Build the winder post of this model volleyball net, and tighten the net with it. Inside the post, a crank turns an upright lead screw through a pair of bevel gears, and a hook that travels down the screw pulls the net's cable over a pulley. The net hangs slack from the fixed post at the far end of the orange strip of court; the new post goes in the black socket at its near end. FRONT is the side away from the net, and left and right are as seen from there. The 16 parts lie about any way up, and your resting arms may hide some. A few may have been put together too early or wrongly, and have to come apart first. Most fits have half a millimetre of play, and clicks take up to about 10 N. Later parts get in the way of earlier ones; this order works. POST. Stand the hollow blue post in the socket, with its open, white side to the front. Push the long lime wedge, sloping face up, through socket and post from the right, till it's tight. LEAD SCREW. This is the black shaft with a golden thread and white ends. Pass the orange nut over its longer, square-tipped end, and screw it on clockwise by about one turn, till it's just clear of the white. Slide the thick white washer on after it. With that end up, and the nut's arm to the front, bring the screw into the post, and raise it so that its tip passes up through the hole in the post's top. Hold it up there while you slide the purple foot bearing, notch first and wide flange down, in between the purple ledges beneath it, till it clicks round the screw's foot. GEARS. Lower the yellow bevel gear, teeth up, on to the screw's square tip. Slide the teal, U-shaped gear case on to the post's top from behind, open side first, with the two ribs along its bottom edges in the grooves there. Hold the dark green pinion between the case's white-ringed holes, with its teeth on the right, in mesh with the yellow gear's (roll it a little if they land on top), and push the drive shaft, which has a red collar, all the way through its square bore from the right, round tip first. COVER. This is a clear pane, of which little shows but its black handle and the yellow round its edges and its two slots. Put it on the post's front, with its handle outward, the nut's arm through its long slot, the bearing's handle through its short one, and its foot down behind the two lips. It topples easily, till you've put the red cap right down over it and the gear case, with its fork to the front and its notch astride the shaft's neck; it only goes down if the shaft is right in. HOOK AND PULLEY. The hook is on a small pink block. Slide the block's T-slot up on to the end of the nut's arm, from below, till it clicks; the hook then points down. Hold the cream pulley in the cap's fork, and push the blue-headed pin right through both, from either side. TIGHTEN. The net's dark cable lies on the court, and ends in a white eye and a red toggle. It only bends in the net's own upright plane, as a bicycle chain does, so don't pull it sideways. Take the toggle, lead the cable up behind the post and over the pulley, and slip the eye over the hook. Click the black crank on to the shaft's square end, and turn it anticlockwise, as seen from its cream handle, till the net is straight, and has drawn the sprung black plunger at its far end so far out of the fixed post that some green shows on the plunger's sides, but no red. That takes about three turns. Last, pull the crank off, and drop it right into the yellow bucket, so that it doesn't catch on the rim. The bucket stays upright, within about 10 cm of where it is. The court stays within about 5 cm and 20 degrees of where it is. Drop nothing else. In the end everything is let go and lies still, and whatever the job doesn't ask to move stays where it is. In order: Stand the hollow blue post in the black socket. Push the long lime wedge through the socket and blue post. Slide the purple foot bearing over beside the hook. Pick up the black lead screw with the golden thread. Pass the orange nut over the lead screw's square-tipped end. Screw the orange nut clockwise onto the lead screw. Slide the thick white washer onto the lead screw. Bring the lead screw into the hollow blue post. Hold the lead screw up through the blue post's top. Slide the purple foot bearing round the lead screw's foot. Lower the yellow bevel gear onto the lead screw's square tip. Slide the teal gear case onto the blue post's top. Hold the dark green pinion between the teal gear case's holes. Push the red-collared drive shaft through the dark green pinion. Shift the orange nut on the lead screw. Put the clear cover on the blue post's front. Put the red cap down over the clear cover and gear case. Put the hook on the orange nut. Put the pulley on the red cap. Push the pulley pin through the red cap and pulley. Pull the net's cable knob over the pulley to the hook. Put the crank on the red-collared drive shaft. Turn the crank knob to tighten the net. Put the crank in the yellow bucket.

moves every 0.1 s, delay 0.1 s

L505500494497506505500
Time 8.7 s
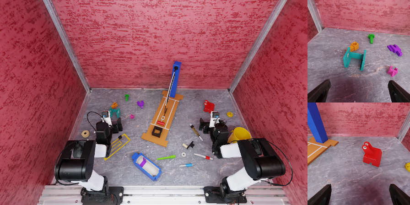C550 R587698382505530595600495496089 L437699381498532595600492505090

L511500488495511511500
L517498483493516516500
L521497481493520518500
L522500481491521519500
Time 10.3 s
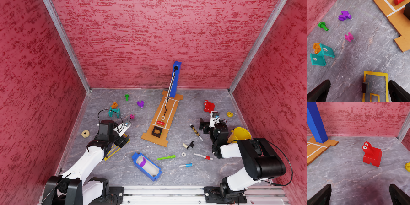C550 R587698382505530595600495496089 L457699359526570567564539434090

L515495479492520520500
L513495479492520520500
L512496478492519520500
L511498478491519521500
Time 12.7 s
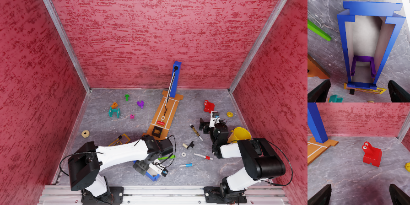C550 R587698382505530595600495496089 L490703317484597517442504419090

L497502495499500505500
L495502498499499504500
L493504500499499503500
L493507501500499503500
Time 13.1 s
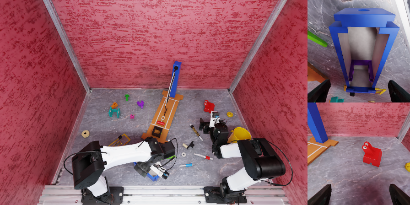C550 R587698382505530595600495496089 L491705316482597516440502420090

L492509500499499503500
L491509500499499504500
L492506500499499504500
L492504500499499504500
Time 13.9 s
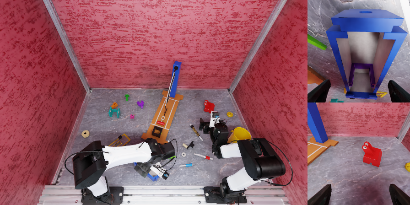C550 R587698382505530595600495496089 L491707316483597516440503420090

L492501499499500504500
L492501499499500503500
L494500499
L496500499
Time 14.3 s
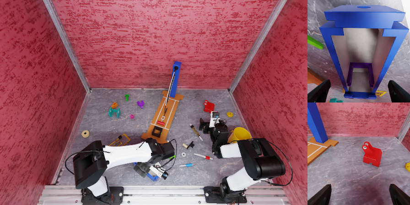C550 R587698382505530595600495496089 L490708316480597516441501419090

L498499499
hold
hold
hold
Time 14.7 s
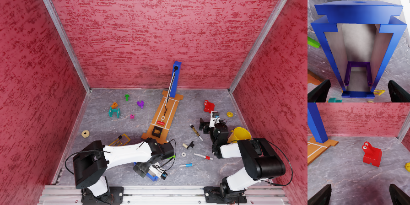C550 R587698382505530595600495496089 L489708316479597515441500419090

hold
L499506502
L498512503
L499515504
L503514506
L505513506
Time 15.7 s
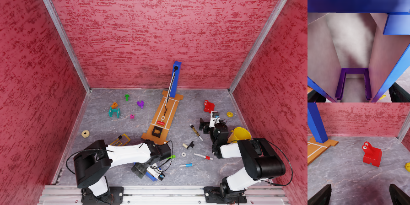C550 R587698382505530595600495496089 L486714317478596515441499419090

L504510505
L504509504
L504508504
L503508504
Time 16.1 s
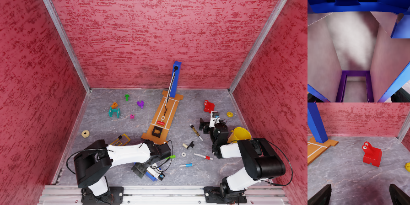C550 R587698382505530595600495496089 L486715317479597514440499420090

L503507504
L503507504
L503507504
L503507504
L502507503
L501507503
L501507503
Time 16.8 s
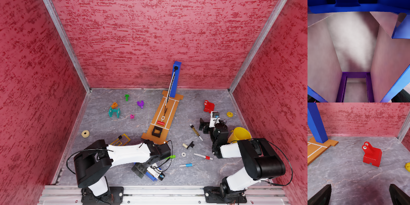C550 R587698382505530595600495496089 L487715317480597514440499420090

L501506504
L500506504
L500506504
L500506504
L500506504
L500506504
L500506504
L500506504502499501460
L500506504502499501460
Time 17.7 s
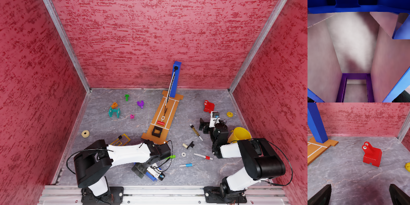C550 R587698382505530595600495496089 L487715317480597514440499420081

L500506504502499501460
L499506503502499502460
L499506503502499502460
L499506503502499502460
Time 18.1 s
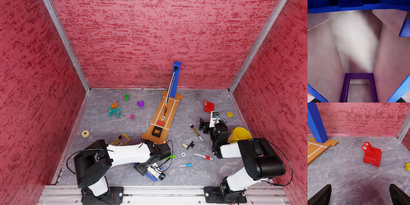C550 R587698382505530595600495496089 L487715317481597514440500420065

L499506503
L499506503
L499506503
L499506503
L499506503
L499506503
L499506503
L499506503
L499506503
L499506503
L499506503
L499506503
L499506503
R492494493496495499500 L499497503
R485488487492490499500 L499488503
R478482480489485498500 L501475508503495497490
R474481478486482498500 L504463513504492493490
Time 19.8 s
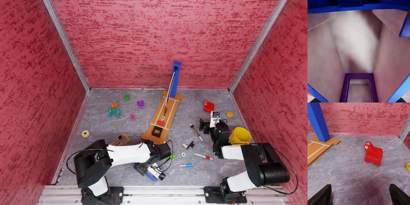C550 R586695380501532595600495500089 L487715317480597514440500420065

R472489476481481497500 L509463518506487485490
R470496472478480496500 L514466521508485479490
R470500469477479496500 L515474521507483477490
R470500466476479496500 L519480522507483476490
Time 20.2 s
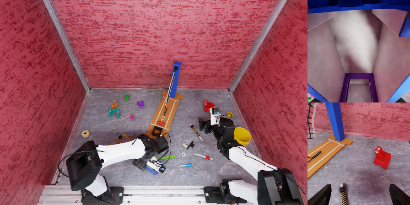C550 R578684375485543589598494519089 L487707324489598519451511413065

R471498466477479496500 L520484521507483475490
R470494465478479496500 L522484521507483473490
R473494466480480497500 L524482522508483472490
R476495467482482497500 L526479525509483470490
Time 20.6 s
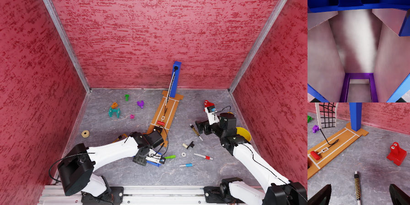C550 R571680369473556578593495536089 L488706328500597522467521408065

R485499474487487498500 L528478526510483470490
R490502480491492499500 L528476527510483469490
R495503486494495499500 L529474528510483469490
R496499491497496500500 L529472529511483468490
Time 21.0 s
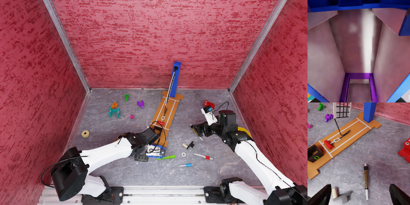C550 R567681363467566567589498546089 L490705334516594531491533406065

R496495494499497500500 L530470530511483468490
R496494495 L530469531512483467490
R497493497 L530467532513483467490
R497494498 L529465533513483466490
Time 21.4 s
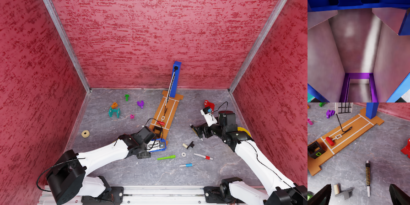C550 R567681362466567566588499547089 L493704339526588540511538408065

R499497499 L529461534514483466490
R499499500 L529458535515483465490
L529457535515483465490
L528455536516482465490
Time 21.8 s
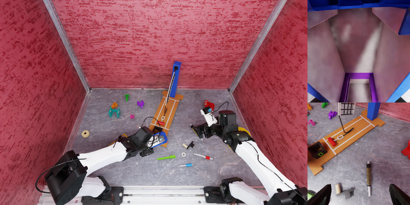C550 R566679361465567566588499548089 L497703345536578551536539415065

L527454537516482465490
L527455537516482465490
L525458536516482466490
L523458535516481466490
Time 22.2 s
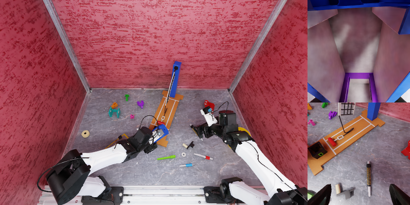C550 R566679361465567566588499548089 L500701351542566562555536425065

L522457534516481466490
L521455534517481465490
L520454532517481465490
L519455530518481465490
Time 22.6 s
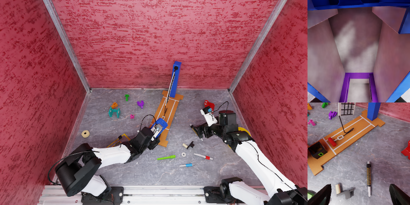C550 R566679361465567566588499548089 L503700360540552575576528441065

L517455528517482465490
L515455528517483467490
L514455525516486469490
L513457519514491474490
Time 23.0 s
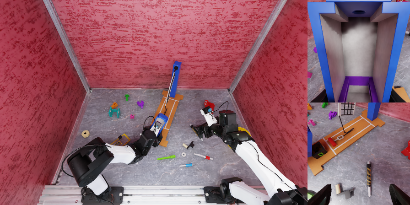C550 R566679361465567566588499548089 L505699364535541584587519455064

L513459518514493476490
L514462517513494477490
L514465517513494478490
L514467516513495479490
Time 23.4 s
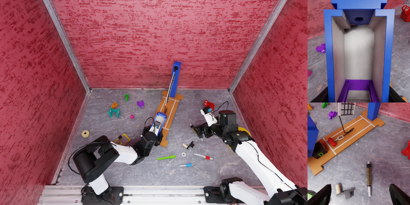C550 R566679361465567566588499548089 L505699366532536588591515461064

L514467514512497480490
L513467512511498482490
L513466511509499484490
L513466510509500484490
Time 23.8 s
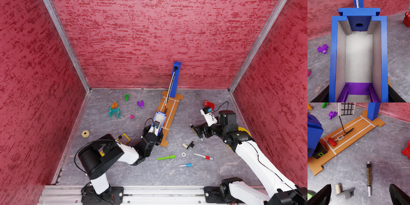C550 R566679361465567566588499548089 L505700367531532590592512464064

L513467510509500485490
L513467510509500486490
L512468509508500487490
L510471507507500489490
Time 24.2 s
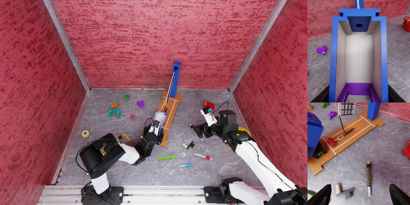C550 R566679361465567566588499548089 L507698368532529590593508465064

L505479503506501493490
L502488501503501496490
L500494499
L499497499
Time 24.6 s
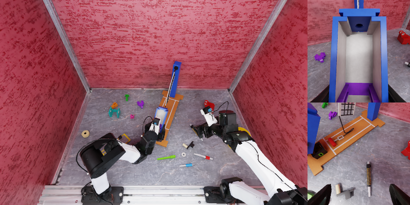C550 R566679361465566566588499548089 L509692370534521592594503465064

L499499499
L499499499
L499499499
L499499499
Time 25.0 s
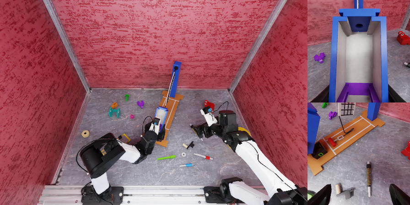C550 R566679361465566566588499548089 L509692370535521591593502464064

hold
hold
L499502499
L499503499
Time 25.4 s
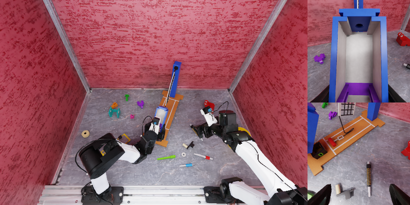C550 R566679361465566566588499548089 L509691370535520592593502464064

L499503499
L498504499495500503490
L498505500491499504490
L498505500489499505490
L501505502488499504490
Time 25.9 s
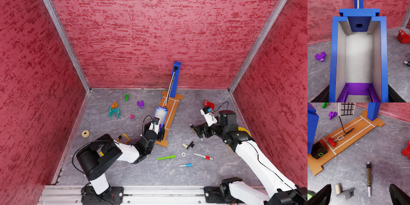C550 R566679361465566566588499548089 L508691369534525591593503464064

L502505502491500503490
L502505501493500502490
L502505501495500501490
L502501502
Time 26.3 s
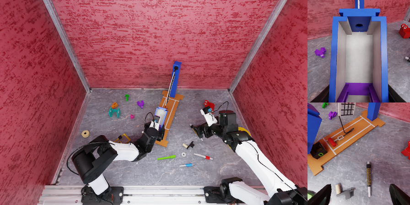C550 R566679361465566566588499548089 L508693369533533589593503464064

L503497503
L504494504
L504494503
L502496502
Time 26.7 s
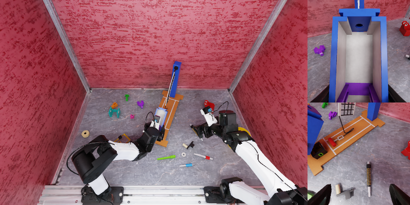C550 R566679361465566566588499548089 L509692369533534588593502464064

hold
hold
hold
hold
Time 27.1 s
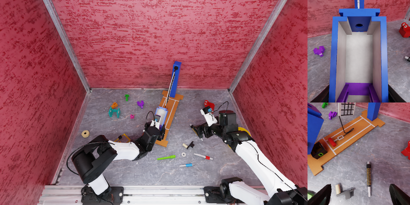C550 R566679361465566566588499548089 L509692370533535588593502464064

hold
L500500499504500498490
L501500499508500496490
L501501499511500494490
L500507498512499494490
L498510499512499495490
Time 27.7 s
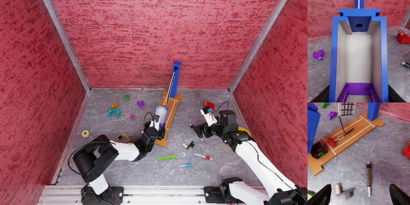C550 R566679361465566566588499548089 L509690370535527590593498464064

L497506499513498494490
L497501499511499495490
L498498498508499497490
L497498497505499499490
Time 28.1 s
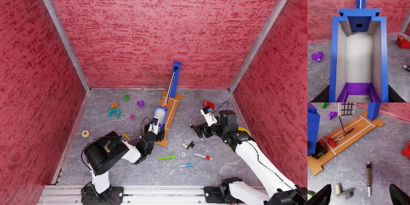C550 R566679361465566566588499548089 L509693371535517592594496465064

L497503497503499501490
L497507496
L497509496501499503490
L497511496500500503490
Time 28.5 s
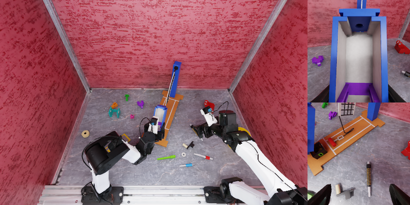C550 R566679361465566566588499548089 L509690371535512593594495465064

L499510497
L499505498
hold
hold
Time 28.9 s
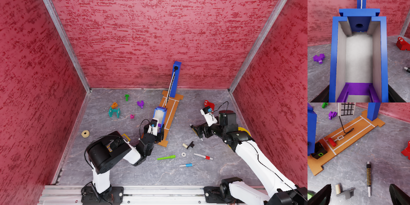C550 R566679361465566566588499548089 L508693370535513593594497465064

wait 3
L501501500
L501502500
L501502500
L501502501
L501502501
hold
hold
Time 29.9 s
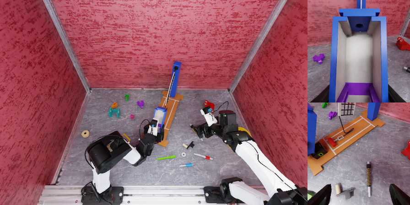C550 R566679361465566566588499548089 L508693370535513593594497465064

hold
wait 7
L501500501
L502502501
L501504501
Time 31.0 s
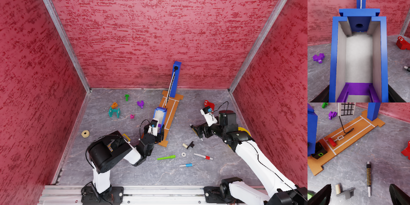C550 R566679361465566566588499548089 L508694370535514593594497465064

L501504501
L501503500
L501504500
L501504500
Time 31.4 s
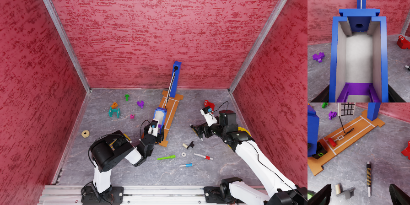C550 R566679361465566566588499548089 L508695370534514593594497466064

L501503500
L501503500
L501503500
L501503500
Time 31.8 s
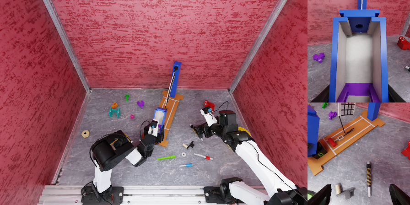C550 R566679361465566566588499548089 L508695370534513593594497466064

L501503500
L501503500
L501503499
L502503499
L502503499
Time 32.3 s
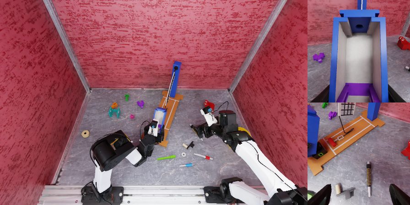C550 R566679361465566566588499548089 L508695370534512593594497466064

L502503499
L502503499
L502503499
L501507499
L501510499500500500490
L501512499
L501514499
L500517498
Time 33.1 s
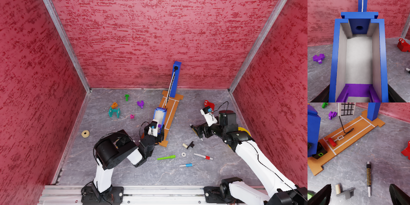C550 R566679361465566566588499548089 L508695371533509594594496467064

L501518498498500502490
L501520498497500503490
L501520497496501504490
L501520497495501505490
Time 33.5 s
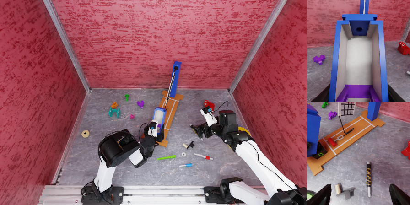C550 R566679361465566566588499548089 L508695371532505595595494468064

L502520497494502505490
L502520497494502505490
L502520497494502506490
L502520497494502506490
L502520497494502506490
L502520497494502506490
L501520497494502505490
L501519497494502505490
L501519497494502505490
L501519497494501505490
L501519497494501505490
L501519497494501505490
L501519497494501505490
L501519497494501505490
L501519498494501505490
L501519498494501505490
L501519498494501505490
L501513497494501505490
L501508497494501505490
L501503497494501505490
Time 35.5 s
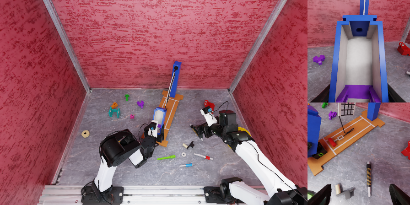C550 R566679361465566566588499548089 L508696371532505594595494468064

L500497498495501505490
L498489499497500503490
L497481500
L495473501
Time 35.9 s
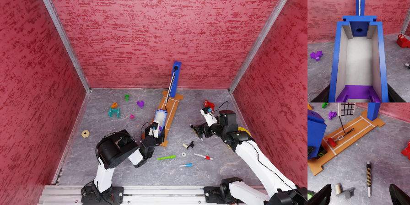C550 R566679361465566566588499548089 L509699370535513593594498465064

L495466502503497498490
L495466503504497496490
L495468504505497495490
L496471504506497495490
